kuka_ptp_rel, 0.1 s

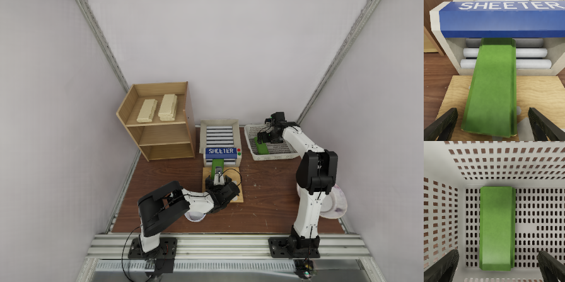R joints 1 124 108 -47 0 -1, 533 -290 106, 44 2 -90, 4 -100 0, 89. L joints -62 111 51 12 -53 -40, 314 16 50, 89 3 -46, 2 -100 -3, 90. Camera -42 39 795, 64 1 -77, 0 -100 -1

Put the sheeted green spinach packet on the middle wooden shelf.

R: GRIP(90.1)
L: PTP_REL {A1 0.53, A2 1.32, A3 0.15, A4 1.81, A5 0.45, A6 0.62}
L: GRIP(90.2)
